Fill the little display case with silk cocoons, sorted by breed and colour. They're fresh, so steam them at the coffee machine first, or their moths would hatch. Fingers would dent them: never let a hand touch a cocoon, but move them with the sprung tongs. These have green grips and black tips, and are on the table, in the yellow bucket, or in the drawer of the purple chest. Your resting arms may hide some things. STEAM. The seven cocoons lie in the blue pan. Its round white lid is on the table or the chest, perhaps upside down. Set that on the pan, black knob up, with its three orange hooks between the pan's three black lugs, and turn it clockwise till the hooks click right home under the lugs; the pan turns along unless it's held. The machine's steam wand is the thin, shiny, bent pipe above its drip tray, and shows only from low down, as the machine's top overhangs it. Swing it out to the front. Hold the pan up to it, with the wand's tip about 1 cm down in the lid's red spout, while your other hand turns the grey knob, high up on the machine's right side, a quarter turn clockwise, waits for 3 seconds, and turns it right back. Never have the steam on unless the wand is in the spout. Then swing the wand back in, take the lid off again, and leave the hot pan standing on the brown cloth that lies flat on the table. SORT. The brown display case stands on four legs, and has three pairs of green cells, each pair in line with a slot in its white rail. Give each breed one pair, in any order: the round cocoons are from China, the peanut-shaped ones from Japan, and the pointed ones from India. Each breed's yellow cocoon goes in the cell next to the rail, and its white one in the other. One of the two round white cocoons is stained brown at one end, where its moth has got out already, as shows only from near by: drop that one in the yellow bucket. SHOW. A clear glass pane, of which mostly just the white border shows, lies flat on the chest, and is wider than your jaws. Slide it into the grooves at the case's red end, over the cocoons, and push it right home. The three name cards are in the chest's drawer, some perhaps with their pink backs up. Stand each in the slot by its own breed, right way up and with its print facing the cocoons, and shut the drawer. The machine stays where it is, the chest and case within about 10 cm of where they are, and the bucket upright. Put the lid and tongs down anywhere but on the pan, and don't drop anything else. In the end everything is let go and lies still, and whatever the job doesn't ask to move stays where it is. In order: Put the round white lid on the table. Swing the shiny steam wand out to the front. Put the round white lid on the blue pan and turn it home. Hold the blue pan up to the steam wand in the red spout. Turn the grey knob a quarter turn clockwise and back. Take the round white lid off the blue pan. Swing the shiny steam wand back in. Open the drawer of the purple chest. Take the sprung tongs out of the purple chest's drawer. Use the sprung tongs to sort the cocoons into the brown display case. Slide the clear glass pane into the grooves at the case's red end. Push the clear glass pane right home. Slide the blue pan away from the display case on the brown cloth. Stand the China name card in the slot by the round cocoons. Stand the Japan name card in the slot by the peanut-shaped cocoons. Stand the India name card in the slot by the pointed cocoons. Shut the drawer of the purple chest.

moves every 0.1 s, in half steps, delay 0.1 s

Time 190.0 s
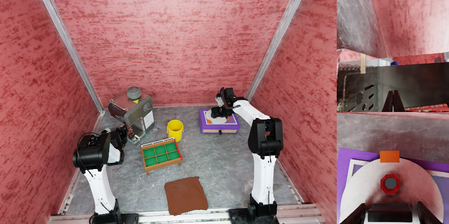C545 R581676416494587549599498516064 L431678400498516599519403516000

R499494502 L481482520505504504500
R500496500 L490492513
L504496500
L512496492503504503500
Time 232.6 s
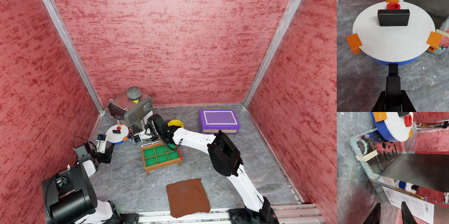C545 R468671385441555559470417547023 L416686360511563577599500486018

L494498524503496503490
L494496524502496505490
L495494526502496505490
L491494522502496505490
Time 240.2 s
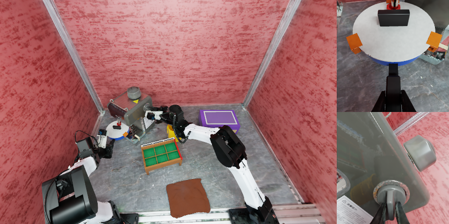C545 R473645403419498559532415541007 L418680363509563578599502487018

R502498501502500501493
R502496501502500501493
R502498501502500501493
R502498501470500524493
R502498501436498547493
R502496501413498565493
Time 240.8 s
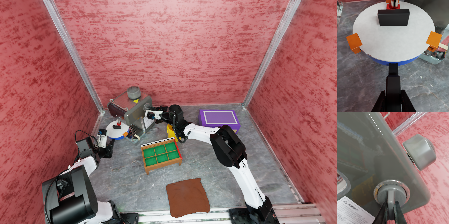C545 R473646403419498559538422550007 L418680363509562578599502487018

R502496501401498573493
R502496501398498576493
R502496501395498577493
R502496501395498577493
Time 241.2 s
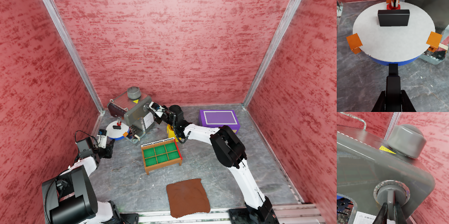C545 R473645402420499560557469576007 L418680364509562578599502487018

R504496502395498577493
R503496503401498573493
R503496503405498570493
R503496503427500554493
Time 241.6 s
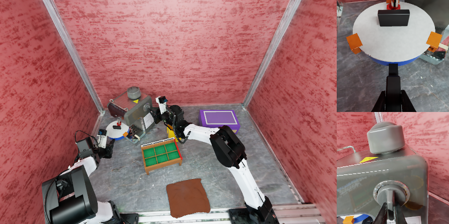C545 R473645402420499560557528577007 L418680364509562578599502487018

R503496503448500541493
R505496504467500525493
R505496504483502514493
R503496503492502508493
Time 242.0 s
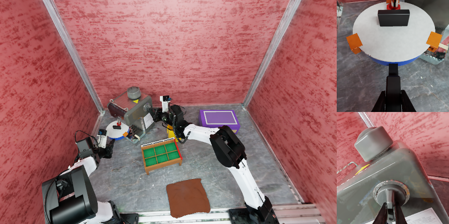C545 R473645402420500560551553568007 L418680364509562578599502487018

R504496502
R505496504
R505496504
R505496504
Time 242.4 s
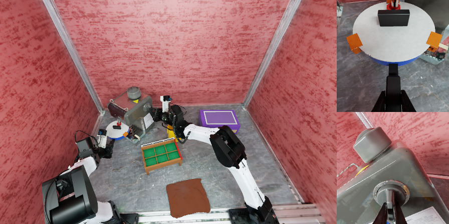C545 R473645402420500560550555567007 L418680364509562578599502487018

R504496502
R504496502
R504496502
R502496501
hold
hold
R504498502
R503498503
R502498501
hold
hold
R504498502
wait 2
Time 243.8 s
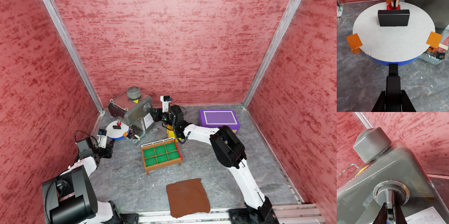C545 R473645402420500560550555567007 L418680364509562578599502487018

hold
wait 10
R498498499526500481493
R498498499554500460493
R498498499576502444493
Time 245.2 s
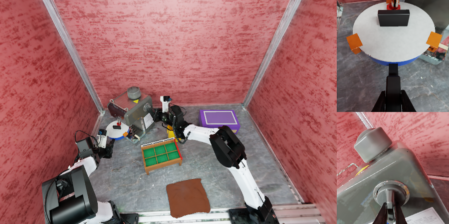C545 R473645402420499561553546571007 L418680364509562578599502487018

R498498499589502434493
R498498499593502431493
R500498500593502431493
R498498499593502431493
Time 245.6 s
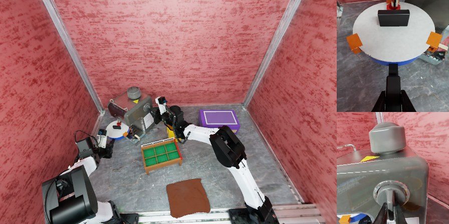C545 R473645402420498560560496580007 L418680364509562578599502487018

R498498499593502431493
R498498499593502431493
R498498499593502431493
R498498499587500435493
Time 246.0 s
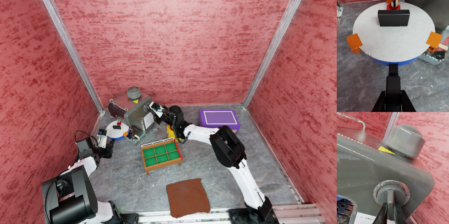C545 R473645402420497560551445566007 L418680364509562578599502487018

R496498498581500437493
R496498498562500453493
R497498497545500465493
R496498498527498479493
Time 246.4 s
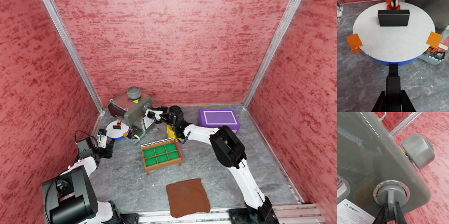C545 R473645403419496559534416542007 L418680364509562578599502487018

R496500498514498487493
R496500498506498492493
R497500497502498494493
hold
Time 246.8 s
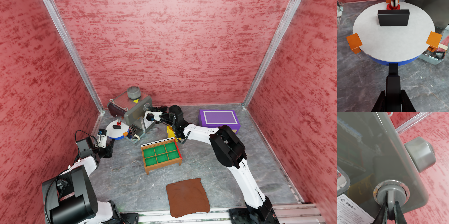C545 R473645403419496559531412537007 L418680364509562578599502487018

hold
hold
hold
R498500499499498497525 L499506502
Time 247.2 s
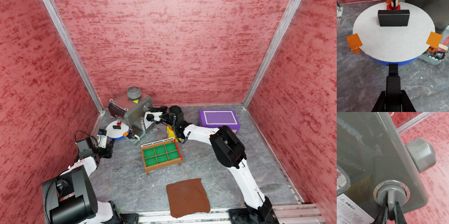C545 R473645403419496559530411536007 L418680364509562578599502487018

R498500499499498497525 L498510506504500502490
R496500498498498499519 L498518506
R497496497 L498526504
R517486481501498503500 L499532502498500499490
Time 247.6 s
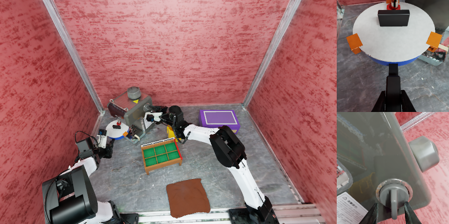C545 R473647403419498559529411536030 L417681364508561579599503487018

R534482471505496504500 L501534498
R543480462507496505500 L502532496494500498490
R538470468509496508500 L502528496
R535476478508498508500 L502524496
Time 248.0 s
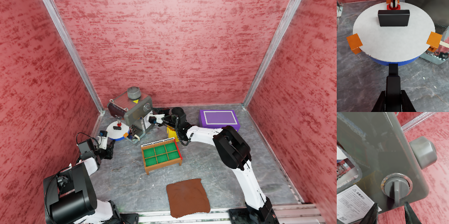C545 R478646398419499559528411537030 L417683364509561579599503487018

R532488481505498504500 L501520498
R529498484 L500520496
R525500487 L500520496
R523500488501498503500 L502520496
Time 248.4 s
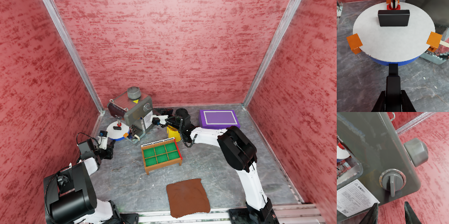C545 R482645396419498559528411536030 L417684364509561579599503487018

R521498487 L502518496
R521498487 L502510496
R520496489501500503500
R517496492
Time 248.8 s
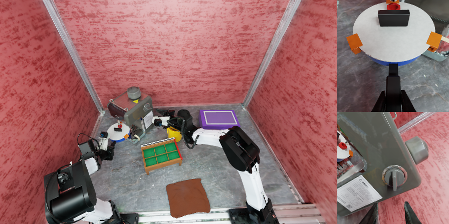C545 R484646394419500559528411537030 L418686363509563577599501487018

R511494496
R508496497
R507498499
R507498499
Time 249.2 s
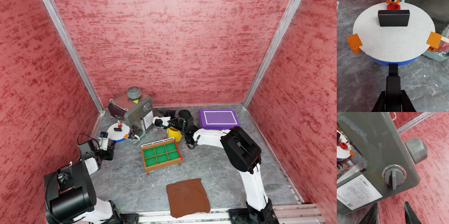C545 R485646393419499559528411537030 L418686364509563577599501487018

R507498499
R506496501
R503494499
R499496497
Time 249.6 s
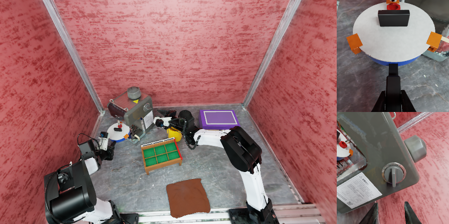C545 R486646394420498559529411536030 L418686364509563577599501487018

hold
hold
R498504499
hold
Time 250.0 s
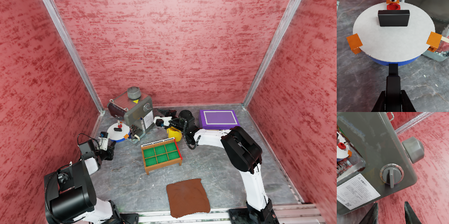C545 R486645394419498559529411536030 L418686364509563577599501487018

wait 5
R525504482 L499502487500502500490
R551504463 L498502475500504500490
R580516451477508492500 L496500463
R593516455460518487500 L495496461501506498490
R600510456444526483500 L498490458499508497490
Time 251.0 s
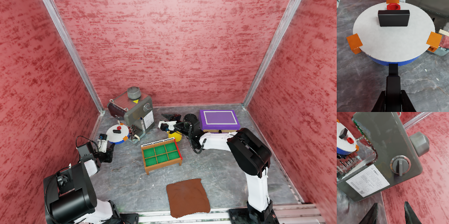C545 R496648386420507560526414544030 L416686359508563577599502488018

R605522454433530478500 L502492455498510495490
R607534454430534476500 L505492448498510495490
R611546454428536476500 L507496444497510492490
R607550454431540479500 L510498437495510491490
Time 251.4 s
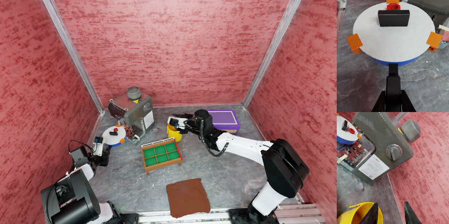C545 R510640377429525566530426560030 L413684353507563578599504488018

R602548455434542482500 L511498435496512489490
R596544454439546489500 L515490430494512489490
R591536456444548493500 L520482428495514487490
R588528457450550496500 L524472428496514485490
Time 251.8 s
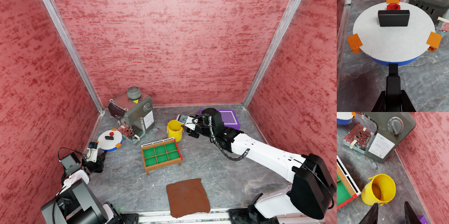C545 R524642369443546569540443571030 L410682343506564577599504489018

R585526454452552499500 L526460430496514483490
R582520450454552500500 L543450436499514482490
R580516450454552500500 L561444439503516484490
R580510450456554501500 L584448440503518482490
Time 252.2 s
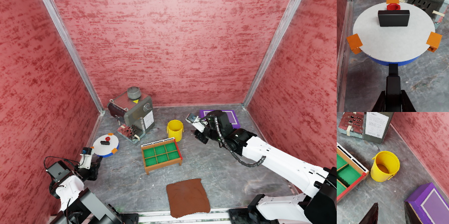C545 R536643362459560569559459570030 L410676333506565575599504488018

R579510449457554503500 L597452442502520479490
R576512445461556505500 L603454448501522478490
R572512444463560506500 L604454455501522477490
R564512443468562508500 L606454465502526479490
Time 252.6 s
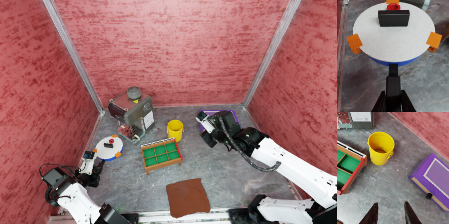C545 R546643355474570566577474558030 L420670325511565575598505481018

R556512441473562508500 L608456472502528479490
R552516440476562509500 L608456481502530479490
R550518439478564510500 L611458489502532479490
R548522438481566509500 L611462495502534479490
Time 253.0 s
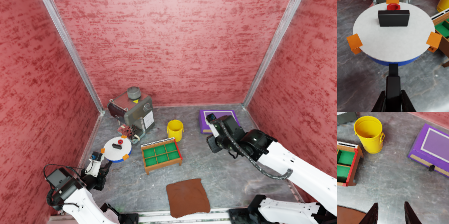C545 R552644346486577563592487536030 L431665322519565574595507469018

R547526435481566509500 L609468499501534478490
R547528435482564507500 L608474503498536480490
R550530434481562505500 L602478505496536485490
R542526444484550502500 L598482501498540490490
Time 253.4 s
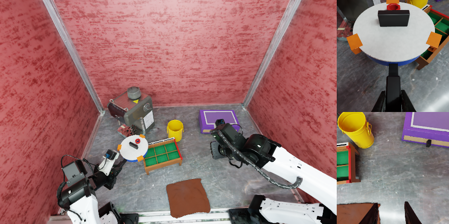C545 R555646336495581559600499510030 L449661323540562568584506446018

R535524454486538496500 L592486498497540492490
R528518471490524493500 L591490491499542493490
R524514484494514489500 L591494487498546495490
R521510492497508488500 L589500480496548494490
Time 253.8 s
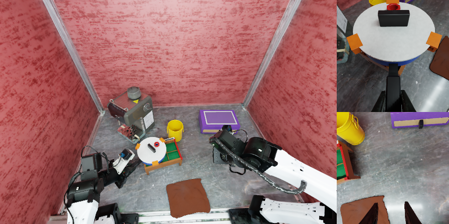C545 R557648331500584554600503495030 L465659322558561555565507424018

R518508494499504487500 L587508474493548495490
R517508496499502487500 L582510470494550498490
R517508496499500487500 L580512465496552498490
R514506497498500488500 L577520463499552497490
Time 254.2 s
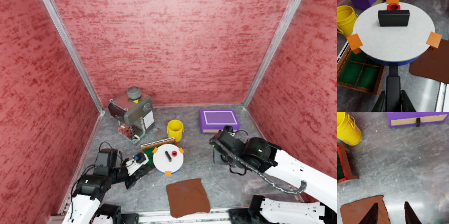C545 R558648331502584554600502494030 L480660317571561535540505408018

R510506498498500490500 L574524460502554496490
R504506500499500493500 L571534456504552495490
R502504501 L568538453504552495490
L557544459503546493490
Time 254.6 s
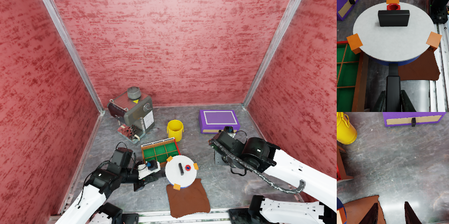C545 R559648330506584554600497493030 L490667311577562515514506401018

L545548465501540492490
L535552474501532492490
L529554478499526491490
L523552482499520491490
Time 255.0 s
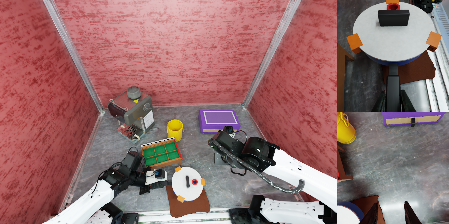C545 R559648330506584554600497493030 L495678308577563504499507400018

L520550485498516490490
R487510484501506503500 L511550481494512493490
R477518466500512504500 L505552474489510495490
R464530447499512506500 L504532476489510495490
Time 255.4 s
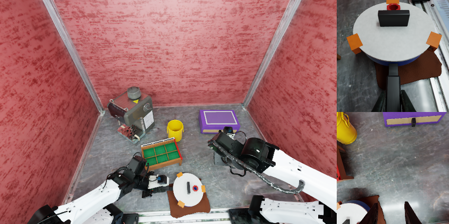C545 R557649328505584554600498494030 L496688307577564501496506400018

R462534442498514506500 L505512478490510493490
R461536440498514504500 L509496484492508492490
R460534441498514504500 L508494482492508492490
R462534442498514504500 L509502484492508492490
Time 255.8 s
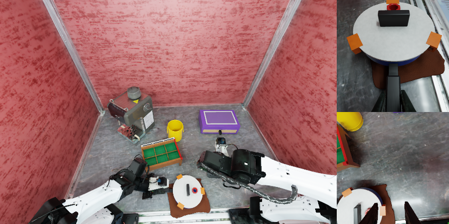C545 R548655317504585553600499495030 L496690307577564501496506400018

R462534442498512504500 L510510487495508491490
R464534443499512502500 L507520488494508493490
R462534442499510502500 L506524487496506494490
R458532445499508502500 L503526484493506497490
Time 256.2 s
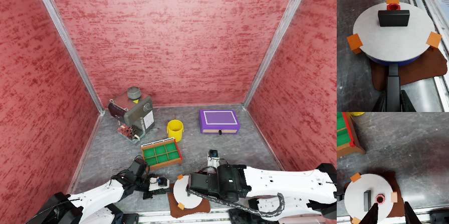C545 R540661307504586551600499494030 L496693307578563500495506400018

R453530447501506503500 L500528480490506498490
R445528457500506504500 L497520481490506498490
R437524464501506509500 L491516481489506500490
R435524474500506511500 L484514487491504501490
